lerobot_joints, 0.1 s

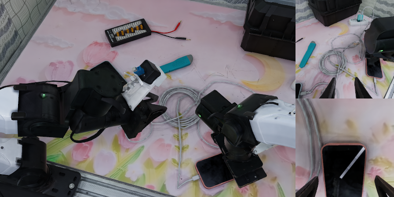R joints 51 88 45 -51 13 106, 159 -155 34, 10 -19 -98, -81 -58 2, 87. L joints -64 48 29 -10 -17 -10, 179 54 186, 60 -63 -49, -71 -71 5, 29. Camera -126 -15 720, 50 15 -85, 26 -96 -1
{"right_j1.pos": 51.4, "right_j2.pos": 88.4, "right_j3.pos": 45.5, "right_j4.pos": -51.0, "right_j5.pos": 12.5, "right_j6.pos": 106.2, "right_grip.pos": 99, "left_j1.pos": -63.8, "left_j2.pos": 48.3, "left_j3.pos": 29.0, "left_j4.pos": -10.3, "left_j5.pos": -16.8, "left_j6.pos": -9.6, "left_grip.pos": 34}

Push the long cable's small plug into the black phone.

{"right_j1.pos": 60.1, "right_j2.pos": 87.0, "right_j3.pos": 54.8, "right_j4.pos": -62.0, "right_j5.pos": 11.1, "right_j6.pos": 113.4, "right_grip.pos": 100, "left_j1.pos": -63.8, "left_j2.pos": 48.3, "left_j3.pos": 29.0, "left_j4.pos": -10.3, "left_j5.pos": -16.8, "left_j6.pos": -9.6, "left_grip.pos": 34}
